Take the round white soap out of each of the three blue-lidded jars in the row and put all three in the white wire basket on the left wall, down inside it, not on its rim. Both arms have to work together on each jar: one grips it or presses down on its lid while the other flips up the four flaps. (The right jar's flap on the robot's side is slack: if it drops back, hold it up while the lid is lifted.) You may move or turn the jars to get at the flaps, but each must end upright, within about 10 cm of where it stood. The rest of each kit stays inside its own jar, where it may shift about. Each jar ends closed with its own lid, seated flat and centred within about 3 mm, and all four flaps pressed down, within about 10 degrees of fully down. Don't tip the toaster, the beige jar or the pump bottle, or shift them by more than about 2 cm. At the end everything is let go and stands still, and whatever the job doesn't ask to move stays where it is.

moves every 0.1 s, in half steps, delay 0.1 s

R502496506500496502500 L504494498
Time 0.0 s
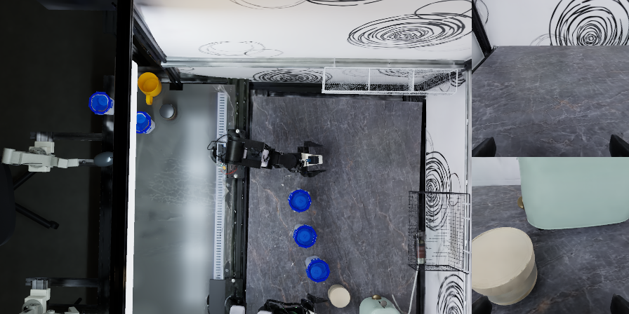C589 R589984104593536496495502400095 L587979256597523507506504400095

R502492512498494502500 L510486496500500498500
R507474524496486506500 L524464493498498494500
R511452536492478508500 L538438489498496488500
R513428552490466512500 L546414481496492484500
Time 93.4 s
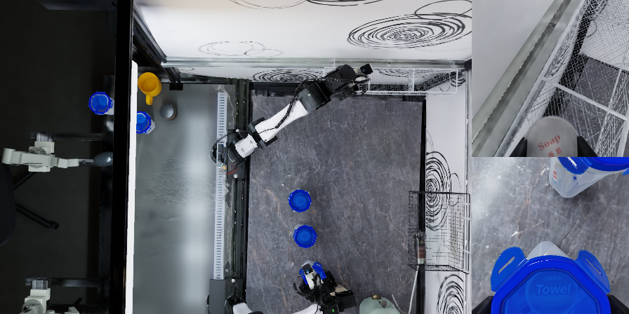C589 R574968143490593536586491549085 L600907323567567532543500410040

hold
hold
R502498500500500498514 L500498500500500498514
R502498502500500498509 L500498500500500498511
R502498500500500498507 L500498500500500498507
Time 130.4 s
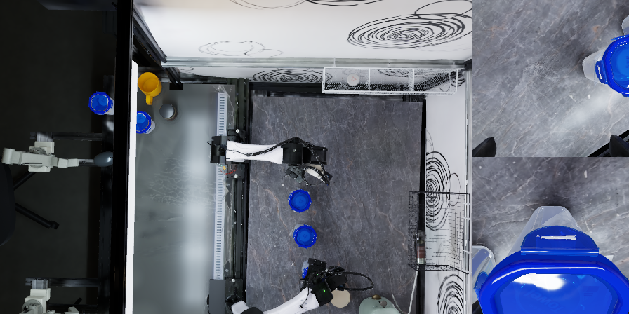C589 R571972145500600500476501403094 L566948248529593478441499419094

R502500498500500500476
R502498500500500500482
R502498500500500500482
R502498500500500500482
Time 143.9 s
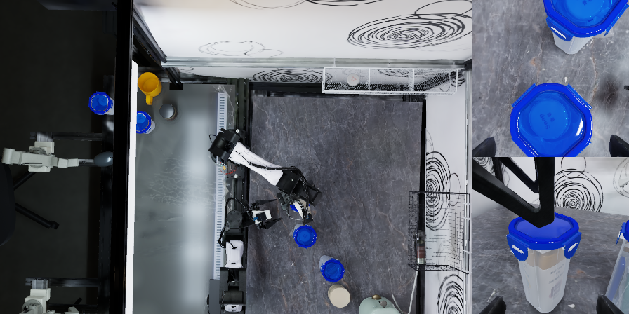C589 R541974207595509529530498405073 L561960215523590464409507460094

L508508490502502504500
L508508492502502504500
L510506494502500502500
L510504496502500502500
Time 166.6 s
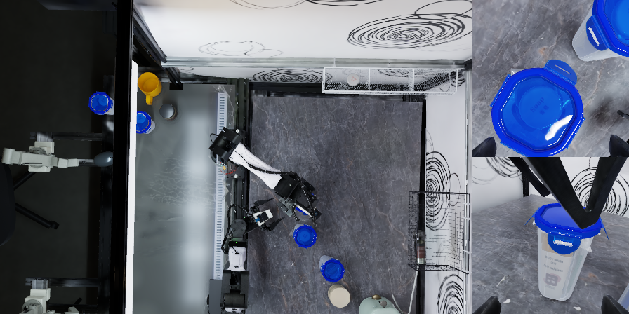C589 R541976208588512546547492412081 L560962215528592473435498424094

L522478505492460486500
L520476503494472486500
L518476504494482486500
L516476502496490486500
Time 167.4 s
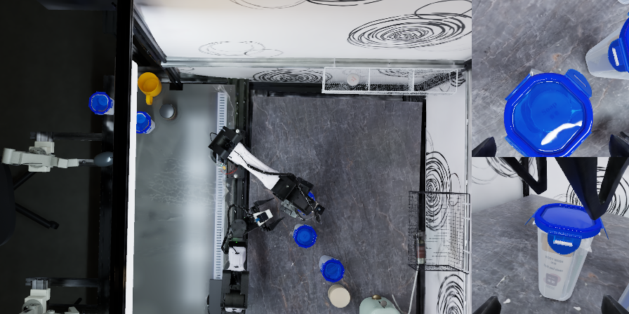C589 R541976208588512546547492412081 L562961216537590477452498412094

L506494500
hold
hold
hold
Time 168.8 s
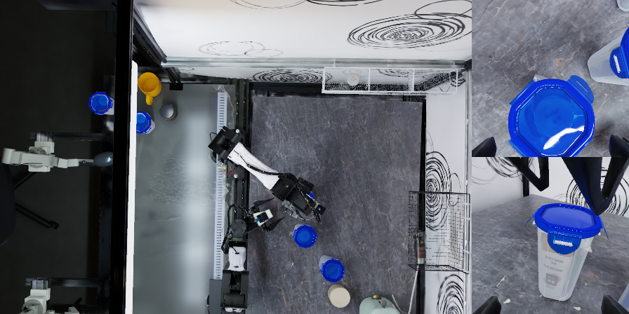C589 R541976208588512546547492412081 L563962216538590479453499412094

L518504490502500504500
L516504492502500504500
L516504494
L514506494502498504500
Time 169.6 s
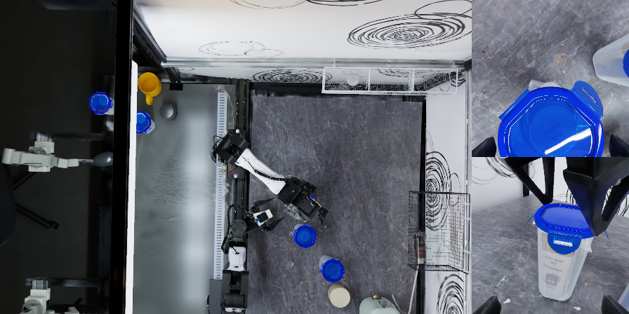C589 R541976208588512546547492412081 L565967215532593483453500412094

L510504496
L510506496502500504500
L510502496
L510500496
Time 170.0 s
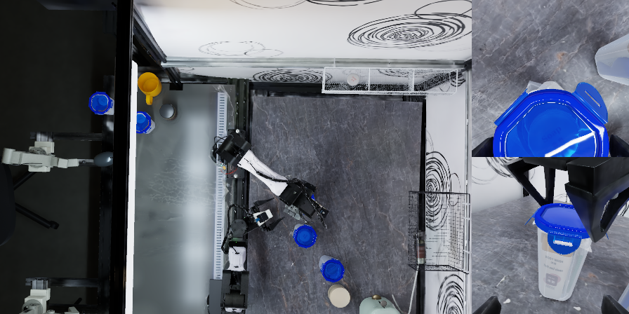C589 R541976208588512546547492412081 L565969214531594484453501412094

L510496496
L510494496
L510496498
L508496498
L508494498
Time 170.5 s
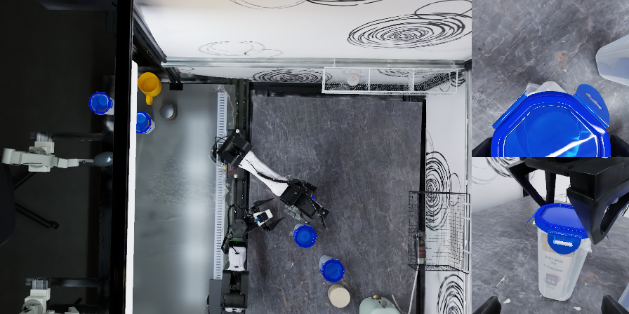C589 R541976208588512546547492412081 L565969214530594484453501412094

L506494498
L504496500
hold
hold
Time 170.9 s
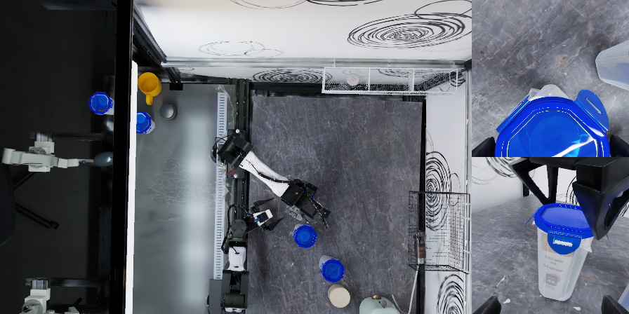C589 R541976208588512546547492412081 L566968214531594484453501412094

hold
L498500498502500502495
L498500500502500502495
L498500500502500502494
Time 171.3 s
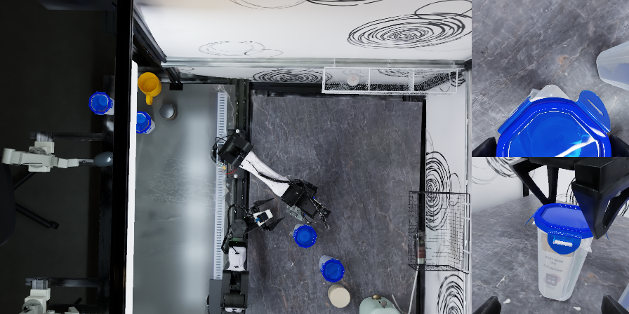C589 R541976208588512546547492412081 L567968214531594484453501412090

L494502500500500502494
L494502500500500502494
L496502500500500500494
L496502500500500500495
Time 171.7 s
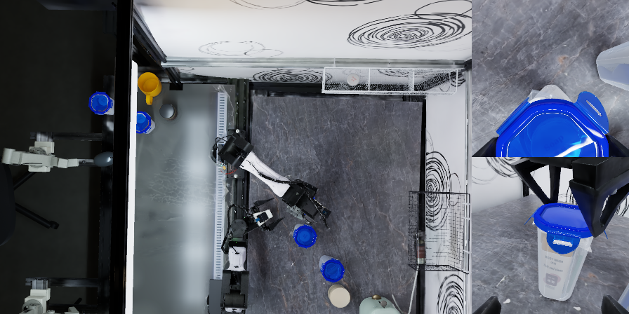C589 R541976208588512546547492412081 L567968214531594484453501412085

L496502500500500500495
L496500502500500500507
hold
L498496502
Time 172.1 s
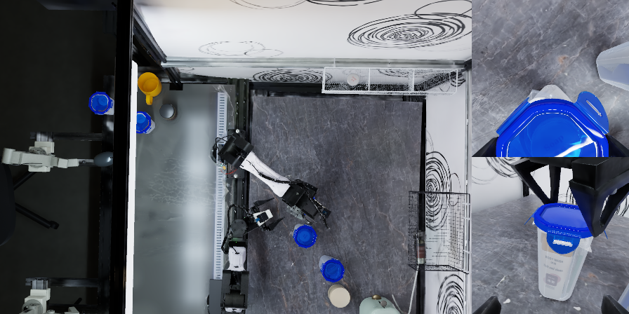C589 R541976208588512546547492412081 L567968214531594484453501412085

L496494502498500498500
L496488502
L496484502496500496500
L496482502496500494500
L498480502496500494500
L500478500494500492500
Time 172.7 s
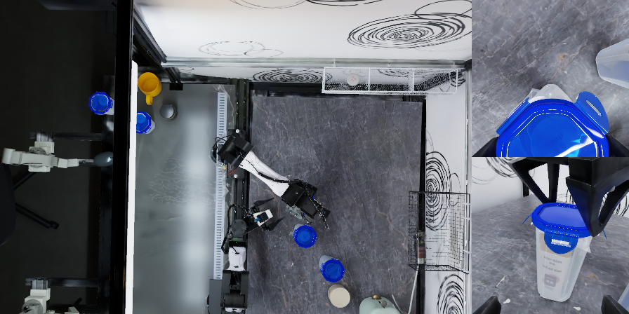C589 R541976208588512546547492412081 L566968214530594484453500412085

L504476498494502492500
L506476496494506490500
L506478494494512490500
L508478494494522490500
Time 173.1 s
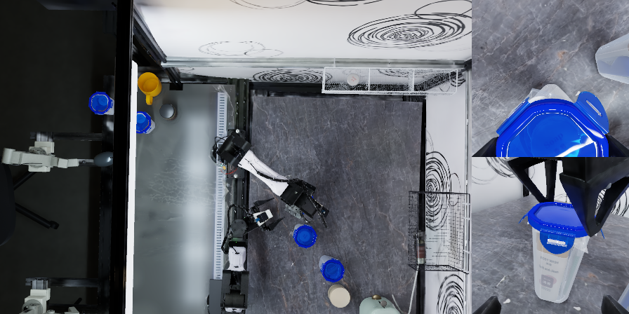C589 R541976208588512546547492412081 L565968215530594484452500412085

L508478494496530490500
L508480496496536492500
L508480496496540492500
L508480494496544492500
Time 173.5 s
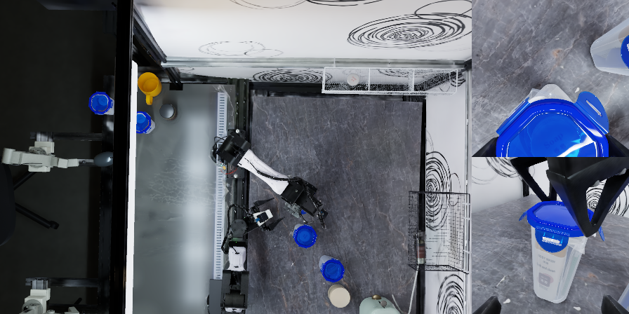C589 R541976208588512546547492412081 L565967215527594481442500419085

L508480492496546492500
L508478488496546490500
L510478486494546490500
L512478486494546490500
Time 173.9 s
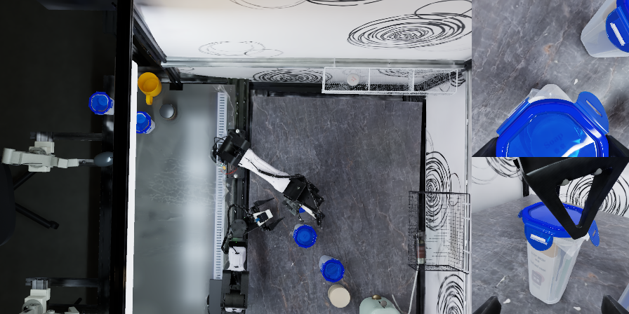C589 R541976208588512546547492412081 L564968216522595476425501434085

L514478486494546492500
L516478484494546492500
L514478484494546492500
L512478484494546492500
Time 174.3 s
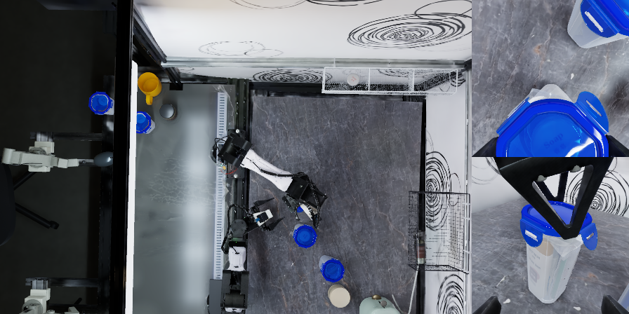C589 R541976208588512546547492412081 L564968216516595473413501450085

L510478486494546492500
L512480486494548492500
L510482486492548492500
L510482486492548494500
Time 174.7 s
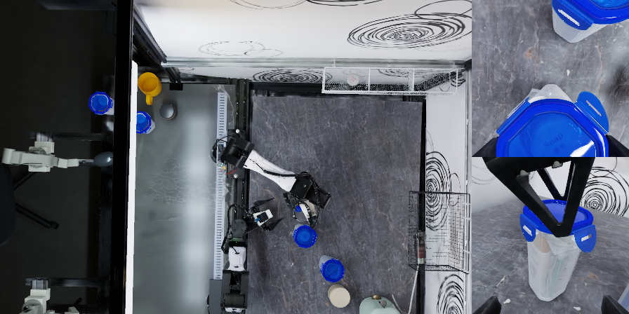C589 R541976208588512546547492412081 L564967215511595471405501469085

L508482486492546494500
L508480486492546494500
L506480486492546494500
L504482488492546494500
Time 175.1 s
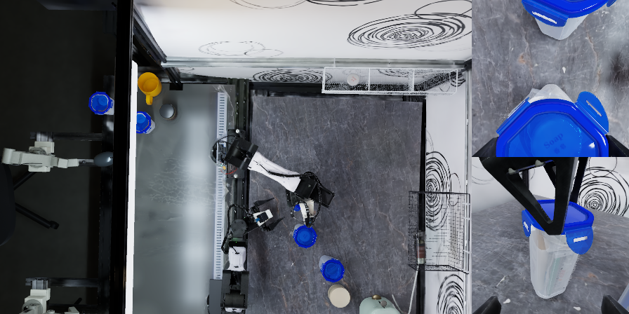C589 R541976208588512546547492412081 L565967215506595469401502487085

L504484488492546496500
L502484488492546496500
L502484488492546496500
L502484488492546496500
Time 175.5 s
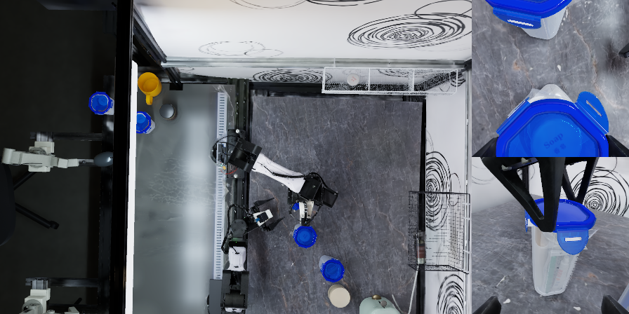C589 R541976208588512546547492412081 L565967215500595469400503508085

L502484490492546496500
L500484490492544498500
L498486490492544498500
L498486490492540500500
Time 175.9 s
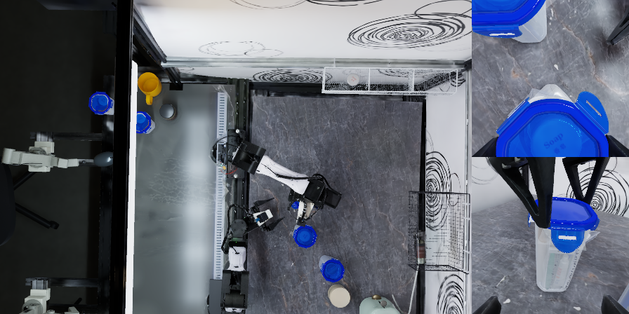C589 R541976208588512546547492412081 L565967214495595470405504530085

L498486492492536500500
L496486492492528500500
L496486492490522500500
L496486492490514502500
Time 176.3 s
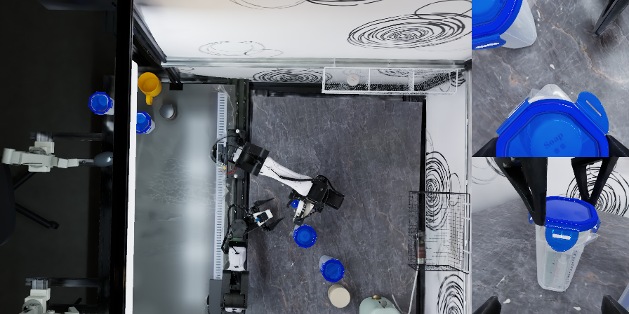C589 R541976208588512546547492412081 L565967214491595471410505544085

L498486492490510502500
L500486490492506502500
L500486490492504502500
L500486490492502504500
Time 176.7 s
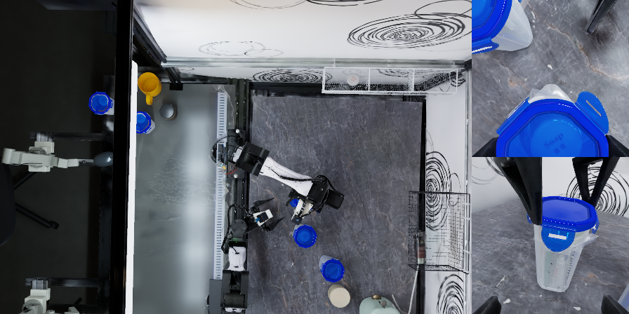C589 R541976208588512546547492412081 L565966214490595471412505547085

L500490492492500502500
L498494496494500502500
L496498498
hold
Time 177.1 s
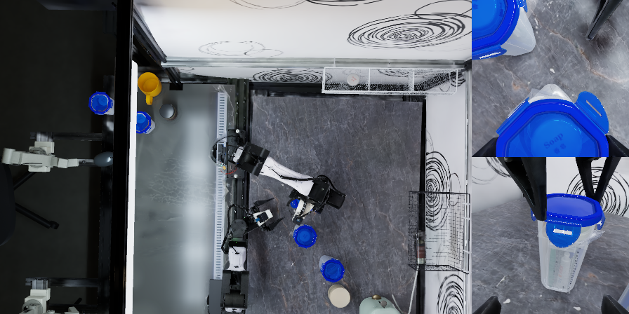C589 R541976208588512546547492412081 L565965213489594468412506547085

hold
L500502500500500502505
L500504500
L500508500502500502500
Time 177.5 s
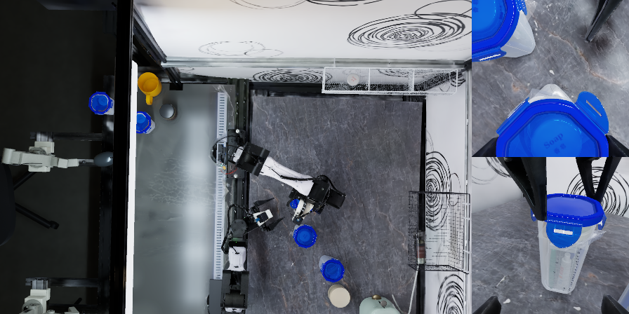C589 R541976208588512546547492412081 L565965213489594468412506548085

L502512500502500504500
L502514500
L502516500504500504500
R510498502500502500492 L502514500
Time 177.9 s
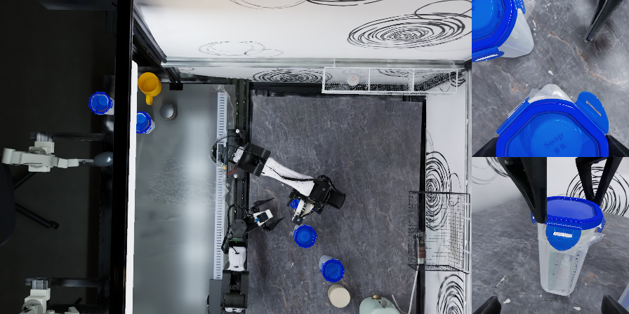C589 R541976208588512546547492412081 L565966213488594468412504548085

R520498501502504500492 L502512500504500504500
R536498505504508498495 L502514500
R544496511504510498500 L502514500
R542498513504510500500 L502510502502500502500
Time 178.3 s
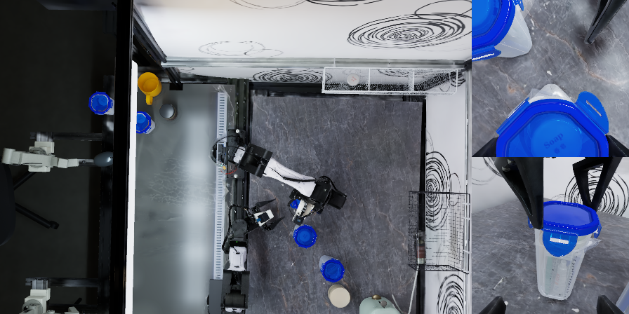C589 R543975208589511544545492411073 L565968213486594469412503548085

R536500515504508500500 L502508502
R530504513502506500500 L502510500502500502500
R528508511500506500500 L502510500
R526508509 L502510500
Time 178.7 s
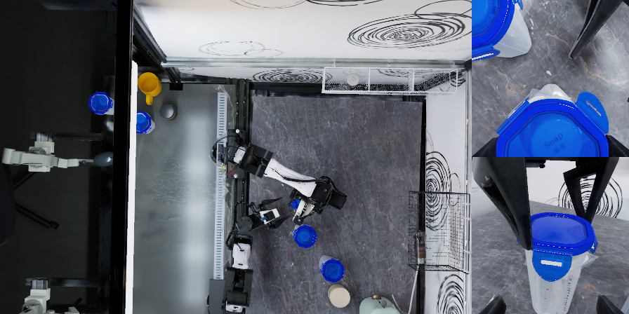C589 R548974209591510541541495409073 L565968213485594469412502548085

R524506511500504500500 L502510502502500502500
R520508509 L502510502
R520510511500504500500 L502510502
R520510509 L502512502
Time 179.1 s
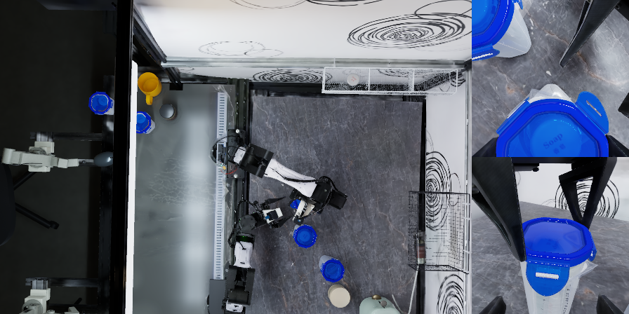C589 R551974210592509538539496408073 L565968213485594469412502548085

R520508509 L502512502504500504500
R516508508 L502512502
R512508508 L502510502
R508508510 L500508502
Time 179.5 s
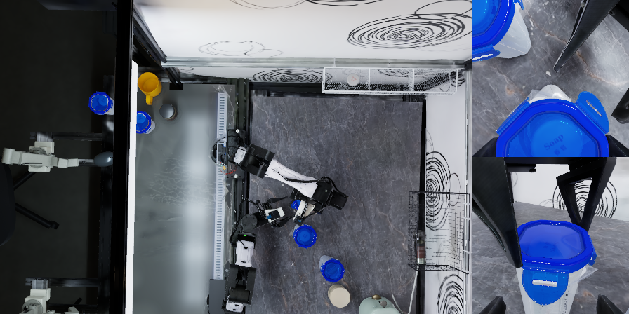C589 R553974210592509537537496407073 L565968212484594469412501548085

R506508510 L500508502
R506508510 L500508502
R506508508 L500508504
R506508506 L500508504
R504504504 L500508502
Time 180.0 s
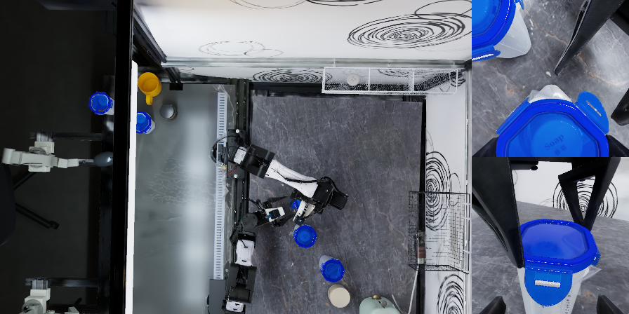C589 R554975210593509537537495407073 L565968212484594469412501548085

R502500504 L500508502
R500498504 L500508502
L500508504
L500508504
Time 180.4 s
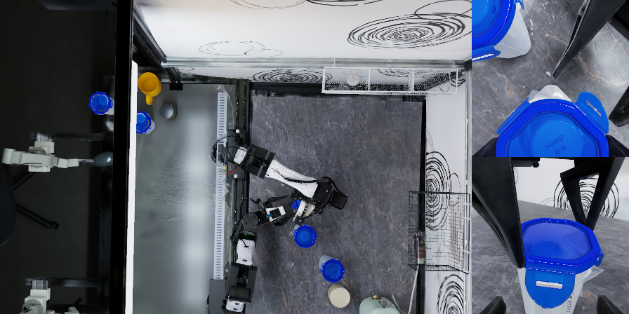C589 R554975211592509537538495408073 L565968212484594469412501548085

L500508504
L500508504
R502500500500502500500 L498508502
R506500502502504500500 L498508500
R512500504502506500500 L498508500
R516500504502508500500 L498508502
R518500502502508500500 L498508502
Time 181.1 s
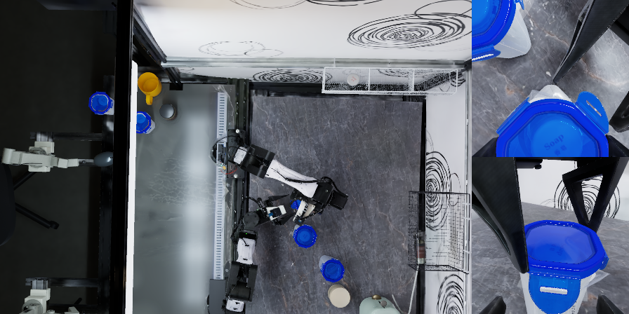C589 R555975212593509537537496407073 L565968212484594469412501548085

R520500501502510500500 L498508502
R522502499502510500500 L498508502
R524504499502510500500 L500508502
R524504497500510500500 L500508502
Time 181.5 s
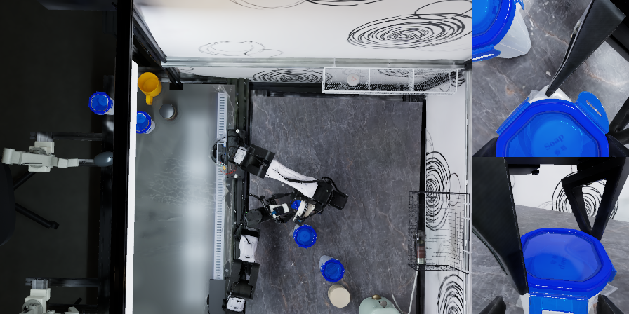C589 R558974214593508535535498406073 L565968212484594469412501548085

R522504497500510500500 L500508502
R516502498500506500500 L500508502
R514502500500506502500 L498508502
R514502500 L498508504
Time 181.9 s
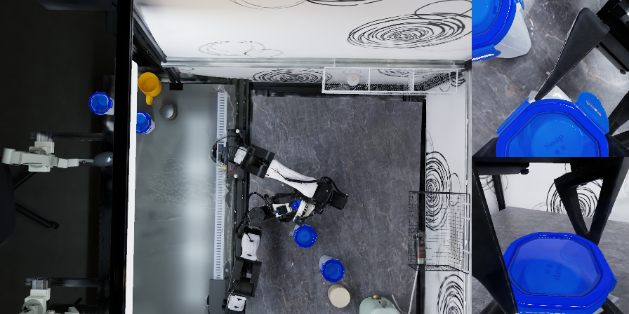C589 R561975214595507531531498405073 L565968212484594469412501548085

R514504502500504502500 L498508502
R514510502 L498508502
R512510502500504502500 L498508504
R510510502 L498508504
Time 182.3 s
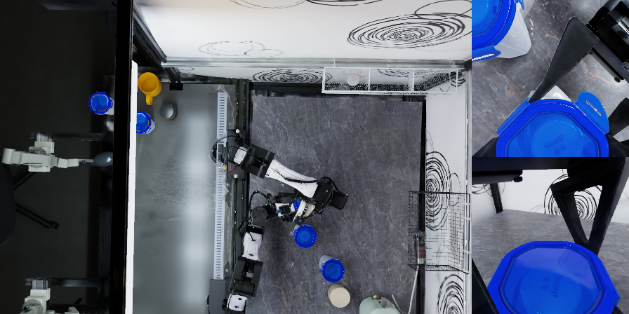C589 R563974214595506529529500404073 L565968212484594469412501548085

R506508500 L498506502
R504506500 L498508504
R502506500 L500508504
R502506498 L498508502
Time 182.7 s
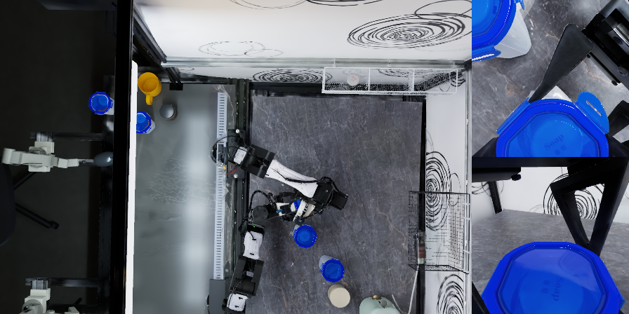C589 R564974215596506529529500404073 L565968212484594469412501548085

R502506498 L498508502
R502506498 L498508504
R502506500 L498508504
R502506498 L498506502
R502506498 L500506502
R500504498 L500508504
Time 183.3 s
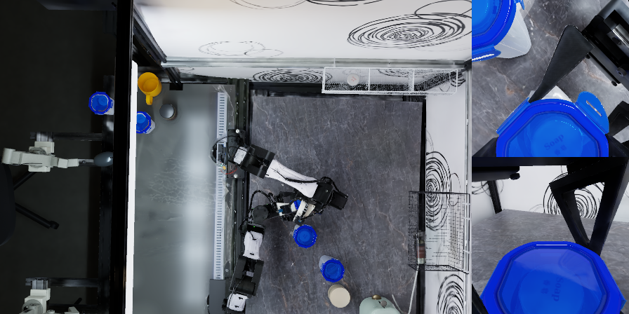C589 R564974215596507528528500404073 L565968212484594469412501548085

R500504498 L500508504
L498508504
L498508502
L498508502
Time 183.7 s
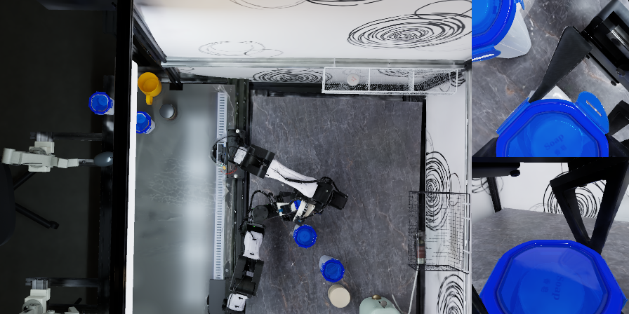C589 R564975215596507529529500404073 L565968212484594469412501548085

R500502498500500500507 L498506504
R500502498500500500507 L498508504
R500502498500500500513 L498508504
R500502498500500500508 L498508504
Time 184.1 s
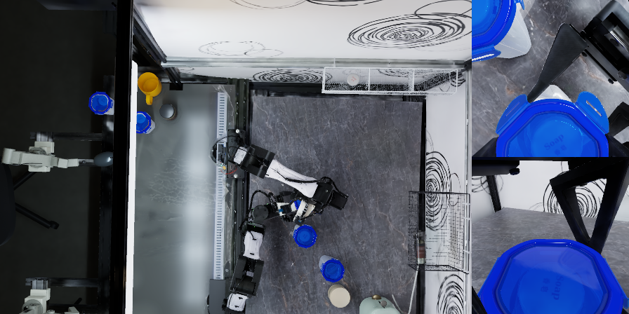C589 R564975215596508529529500404080 L565968212484594469412501548085

R496500500500500498505 L498506504
R492498502 L498508504
R490500502500498498494 L498506504
R490498500500498500493 L498508504
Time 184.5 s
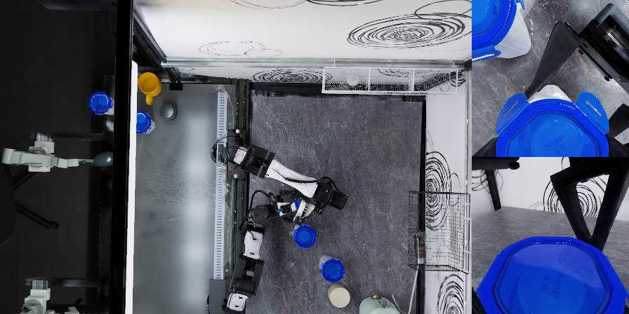C589 R564976215596508529529499404085 L565968212484594469412501548085

R486498498500498500495 L498508504
R484500496 L498508504
R478502495498496500500 L498508504
R476500495498496500500 L498508504
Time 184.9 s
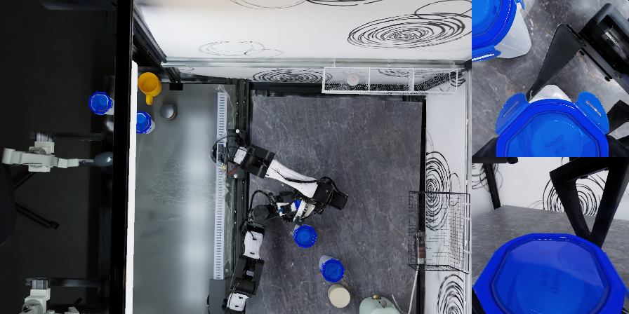C589 R564977214595508528529498404080 L565968212484594469412501548085

R464496495498492500500 L498508504
R454490495498490500500 L498508504
R436482492498486500500 L498508504
R428470490502482498500 L498508504
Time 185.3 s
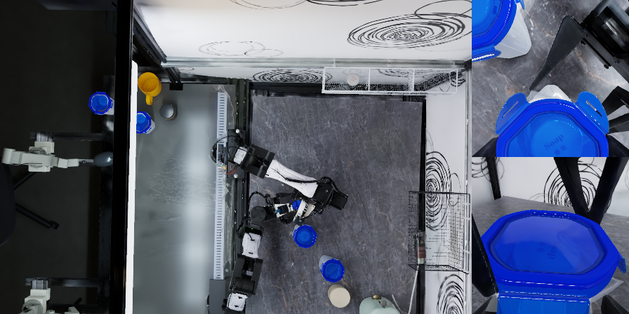C589 R561981212595511531531493405080 L565968212484594469412501548085

R440464494504486498500 L498508504
R448464495506488498500 L498508504
R454466495506488498500 L498508504
R452468491504488498500 L498506502
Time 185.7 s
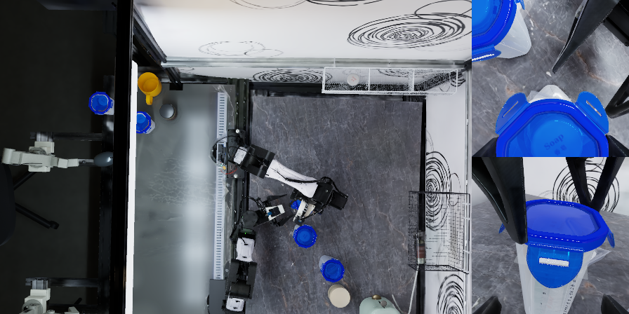C589 R552980210592513537538491408080 L565968212484594469412501548085

R456466493506488498500 L498508504
R462466497506490498500 L498508504
R470468499506492498500 L498508504
R470470501506492498500 L500508504
